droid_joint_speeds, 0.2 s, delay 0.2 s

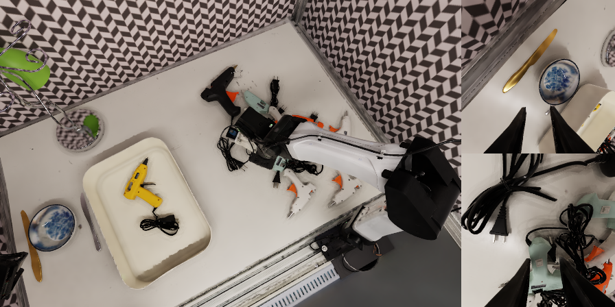R joints 25 99 63 -44 10 -18, 319 -188 41, 22 -8 -97, 63 -75 21, 43. L joints 38 97 75 -54 18 -10, 311 481 106, 35 -11 -93, 67 -67 33, 35. Camera 146 5 750, 28 -14 -95, -45 -90 0

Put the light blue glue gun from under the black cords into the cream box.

[0.00, -0.01, -0.01, 0.01, 0.00, 0.00, 0.52, 0.00, 0.00, 0.00, 0.00, 0.00, 0.00, 0.62]
